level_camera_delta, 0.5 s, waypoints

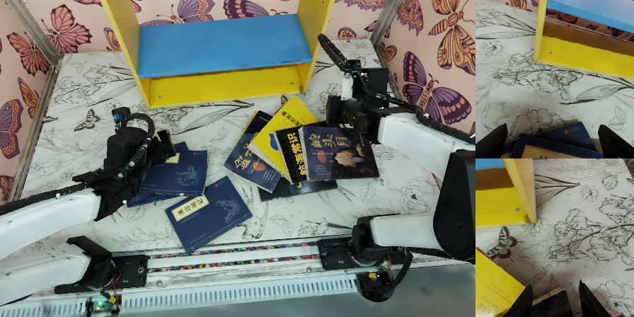R 268 607 501, -2 68 73, 100 0 2, 47. L -223 613 400, -1 50 87, 96 -23 15, 94. Camera 710, 0 87 49, 100 0 0

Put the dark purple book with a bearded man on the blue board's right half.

R490503492473494497491 L559485473499497478500
